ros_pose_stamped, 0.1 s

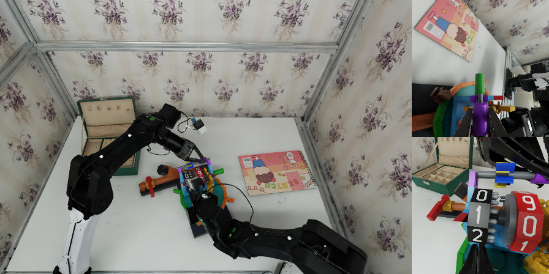R 265 -28 121, 81 46 -37, 48 -88 -6, 0. L 371 -59 178, -23 -83 -51, -67 -25 70, 17. Camera -113 -62 867, 65 -1 -76, 0 -100 2
right_pose: {position: {x: 0.2652, y: -0.0278, z: 0.1214}, orientation: {x: -0.804, y: -0.190, z: -0.539, w: 0.162}}
right_gripper: {position: 0.0000}
left_pose: {position: {x: 0.3713, y: -0.0594, z: 0.1780}, orientation: {x: 0.784, y: -0.375, z: 0.088, w: 0.486}}
left_gripper: {position: 0.0168}

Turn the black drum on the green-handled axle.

right_pose: {position: {x: 0.2533, y: -0.0362, z: 0.1360}, orientation: {x: -0.813, y: -0.194, z: -0.520, w: 0.177}}
left_pose: {position: {x: 0.3702, y: -0.0587, z: 0.1772}, orientation: {x: 0.785, y: -0.375, z: 0.083, w: 0.486}}
left_gripper: {position: 0.0000}
